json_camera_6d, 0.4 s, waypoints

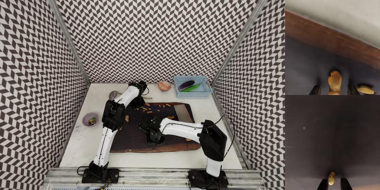R 75 299 806, 2 64 77, 100 -3 0, 18. L -42 99 973, -3 59 81, 91 -32 27, 33. Camera 865, 1 -63 -77
{"right": {"position": [0.075, 0.299, 0.806], "rotation": [-0.026, -0.771, 0.636, 1.000, -0.030, 0.005], "gripper": 0.018}, "left": {"position": [-0.042, 0.099, 0.973], "rotation": [-0.413, -0.744, 0.525, 0.910, -0.315, 0.269], "gripper": 0.033}}

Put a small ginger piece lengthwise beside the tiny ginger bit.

{"right": {"position": [0.074, 0.282, 0.786], "rotation": [-0.025, -0.773, 0.634, 1.000, -0.013, 0.023], "gripper": 0.017}, "left": {"position": [-0.044, 0.098, 0.978], "rotation": [-0.407, -0.753, 0.518, 0.913, -0.317, 0.257], "gripper": 0.032}}
